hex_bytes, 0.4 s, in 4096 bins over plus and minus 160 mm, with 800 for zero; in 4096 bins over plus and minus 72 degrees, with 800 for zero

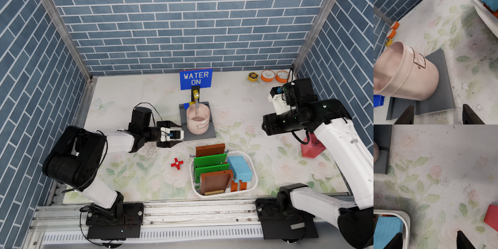R 289 623 424, -10 89 45, 98 0 20, 59. L -48 744 468, 83 47 30, -1 55 -83, 56. Camera 836, -2 82 57, 100 2 0

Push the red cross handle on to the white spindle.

8008008008008008005BD8ACA3A70B6E75605B7466
